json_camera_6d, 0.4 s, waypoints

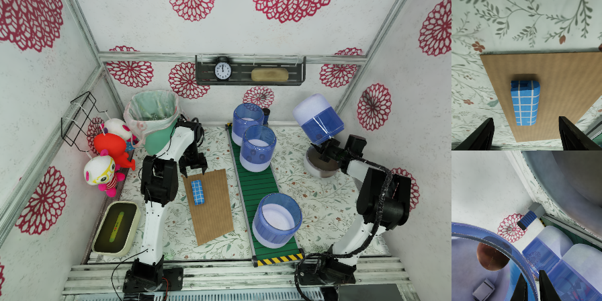R 406 -33 968, -46 -41 79, -43 88 20, 11. L -138 103 942, 3 77 64, 97 -17 15, 69. Camera 888, 2 -62 -78
{"right": {"position": [0.406, -0.033, 0.968], "rotation": [0.775, 0.246, 0.582, -0.432, 0.879, 0.204], "gripper": 0.011}, "left": {"position": [-0.138, 0.103, 0.942], "rotation": [-0.223, -0.619, 0.753, 0.974, -0.166, 0.152], "gripper": 0.069}}

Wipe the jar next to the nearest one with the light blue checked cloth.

{"right": {"position": [0.405, -0.032, 0.971], "rotation": [0.770, 0.243, 0.590, -0.432, 0.879, 0.201], "gripper": 0.000}, "left": {"position": [-0.138, 0.103, 0.942], "rotation": [-0.225, -0.618, 0.753, 0.974, -0.164, 0.157], "gripper": 0.069}}
